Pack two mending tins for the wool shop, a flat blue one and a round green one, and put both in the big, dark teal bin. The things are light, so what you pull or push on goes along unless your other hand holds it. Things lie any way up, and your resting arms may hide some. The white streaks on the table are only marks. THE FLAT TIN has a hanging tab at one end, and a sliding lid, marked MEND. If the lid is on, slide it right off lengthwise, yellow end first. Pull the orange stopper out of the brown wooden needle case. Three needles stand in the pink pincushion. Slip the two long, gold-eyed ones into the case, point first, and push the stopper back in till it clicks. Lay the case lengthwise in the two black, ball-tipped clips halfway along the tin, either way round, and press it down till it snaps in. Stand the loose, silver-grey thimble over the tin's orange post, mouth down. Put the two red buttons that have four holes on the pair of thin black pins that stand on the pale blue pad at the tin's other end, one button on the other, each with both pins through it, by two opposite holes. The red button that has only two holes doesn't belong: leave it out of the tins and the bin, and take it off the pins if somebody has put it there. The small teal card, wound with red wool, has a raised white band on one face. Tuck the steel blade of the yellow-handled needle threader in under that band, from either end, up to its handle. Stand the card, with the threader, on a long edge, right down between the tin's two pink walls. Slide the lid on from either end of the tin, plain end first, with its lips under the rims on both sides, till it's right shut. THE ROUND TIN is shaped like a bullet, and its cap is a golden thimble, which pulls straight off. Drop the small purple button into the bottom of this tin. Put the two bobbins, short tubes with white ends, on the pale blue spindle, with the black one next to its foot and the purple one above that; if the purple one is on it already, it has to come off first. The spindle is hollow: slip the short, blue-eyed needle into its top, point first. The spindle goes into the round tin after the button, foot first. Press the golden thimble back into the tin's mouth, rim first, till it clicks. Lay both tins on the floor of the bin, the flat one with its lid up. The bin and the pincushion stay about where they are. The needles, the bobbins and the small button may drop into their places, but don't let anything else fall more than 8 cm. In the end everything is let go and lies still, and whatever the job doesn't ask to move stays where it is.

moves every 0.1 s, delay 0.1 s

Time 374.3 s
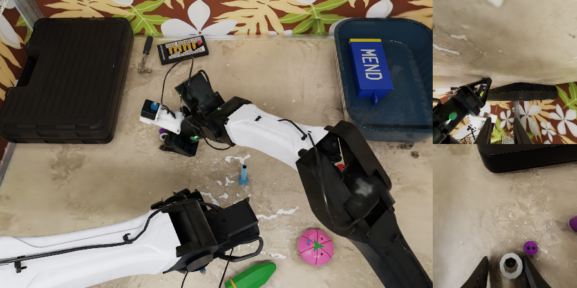C561 R461674349431571512519502598038 L471653306464567565412499452024

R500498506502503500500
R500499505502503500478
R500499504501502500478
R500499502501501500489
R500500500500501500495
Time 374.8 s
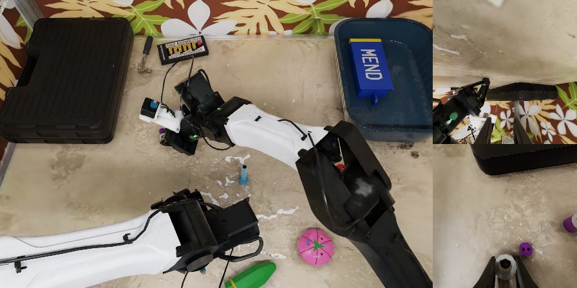C561 R461674350431571515522500598021 L471653306464567565412499452024

R500500500500500500495
R500500499500500500495
R501500499500500500505
hold
hold
R501501499
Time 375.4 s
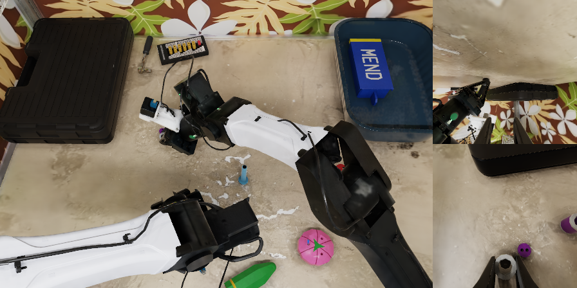C561 R461674351431571516522500598021 L471653306464567565412499452024

R501501499
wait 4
R502487499
R502474499
R508453498500497500500
R513431497500495500500
R521415493501492501500
R516424495503493504500
